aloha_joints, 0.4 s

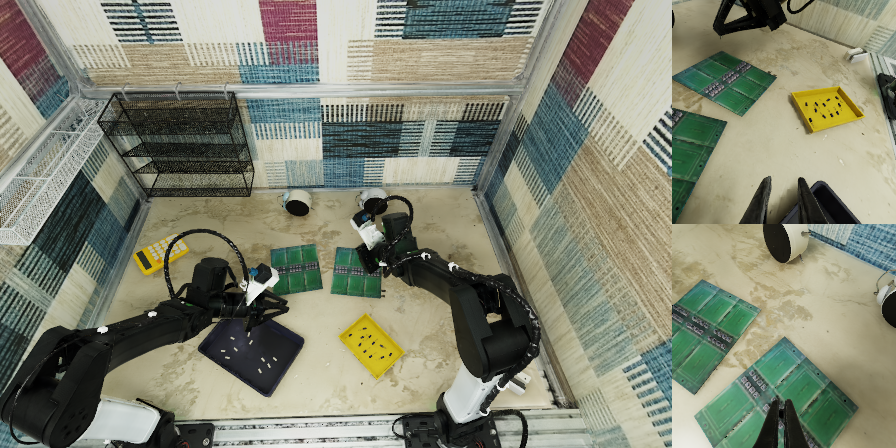R joints 16 97 56 -1 -17 -15, 422 -137 105, 60 47 -64, 62 -79 0, 4. L joints -23 82 34 7 49 20, 258 61 113, 16 -89 -43, -93 -28 22, 19. Camera -127 -61 884, 63 -1 -77, -3 -100 -1
[-0.399, 1.432, 0.592, 0.129, 0.858, 0.343, 0.21, 0.287, 1.691, 0.980, -0.019, -0.293, -0.266, 0.04]

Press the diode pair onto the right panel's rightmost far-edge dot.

[-0.426, 1.297, 0.635, -0.209, 0.653, 0.327, 0.20, 0.200, 1.839, 1.070, 0.093, -0.213, -0.189, 0.00]
